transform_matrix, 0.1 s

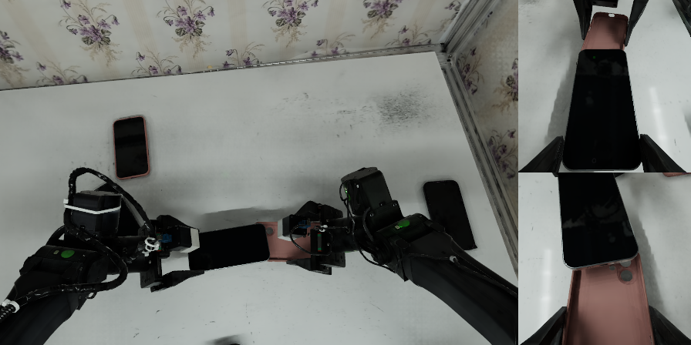R 302 -95 69, 13 73 -67, 99 -16 1, 75. L 301 89 96, 3 -81 -59, -100 -4 0, 71. Camera 174 -15 761, 37 -5 -93, -13 -99 0
right matrix: 0.097 0.987 0.130 0.302 0.660 -0.162 0.734 -0.095 0.745 0.015 -0.667 0.069; gripper: 0.075
left matrix: 0.025 -0.999 0.030 0.301 -0.586 -0.039 -0.809 0.089 0.810 0.003 -0.587 0.096; gripper: 0.071

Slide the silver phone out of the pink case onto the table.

right matrix: 0.287 0.880 0.378 0.329 0.597 -0.473 0.648 -0.091 0.750 0.039 -0.661 0.073; gripper: 0.055
left matrix: -0.020 -1.000 0.007 0.293 -0.592 0.007 -0.806 0.146 0.806 -0.020 -0.592 0.085; gripper: 0.056
